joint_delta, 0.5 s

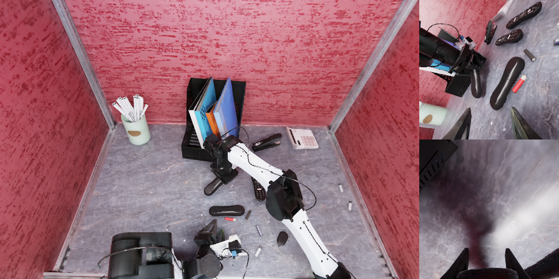R joints 39 149 140 -78 2 88, 402 8 43, 6 -1 -100, -75 -66 -4, 43. L joints -81 100 13 64 -56 33, 183 39 82, 90 -39 -21, -39 -49 -78, 50. Camera -111 81 910, 65 -1 -76, -1 -100 1

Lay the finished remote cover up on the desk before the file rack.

R510522484514477503457 L496485514569528512499
